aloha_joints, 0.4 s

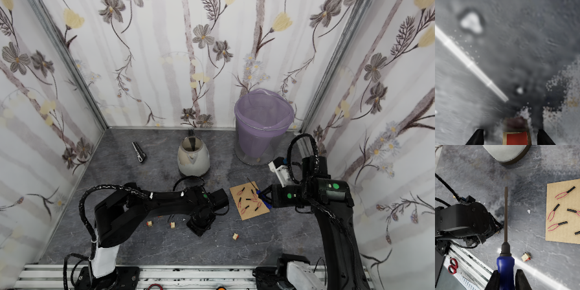R joints -8 57 63 -76 -41 -12, 199 -216 251, 33 63 -71, 31 -78 -54, 14. L joints -60 116 75 -50 2 -112, 177 -9 13, -2 0 -100, 77 -63 -1, 42. Camera -114 -52 864, 65 -2 -76, 0 -100 2
[-1.042, 2.019, 1.316, -0.869, 0.036, -1.950, 0.43, -0.137, 1.003, 1.106, -1.324, -0.718, -0.203, 0.15]

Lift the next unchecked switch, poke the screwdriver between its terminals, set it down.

[-0.987, 1.975, 1.404, -1.010, 0.143, -1.410, 0.44, -0.137, 1.003, 1.106, -1.324, -0.718, -0.203, 0.00]
